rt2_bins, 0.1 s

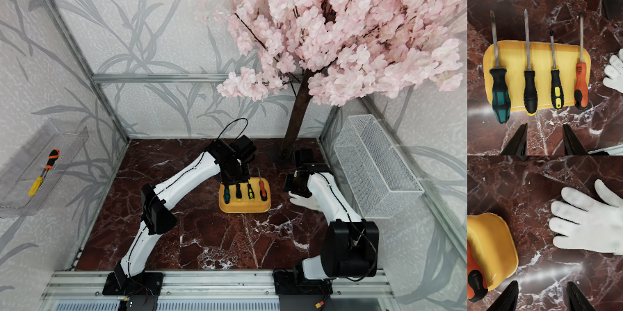R 317 -306 135, 31 0 -95, -28 -96 -9, 49. L 330 -82 186, 22 -22 -95, 4 -97 23, 36. Camera -125 -60 888, 64 0 -77, 0 -100 0

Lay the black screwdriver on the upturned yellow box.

0 128 128 128 128 128 128 121 128 128 128 128 128 128 156
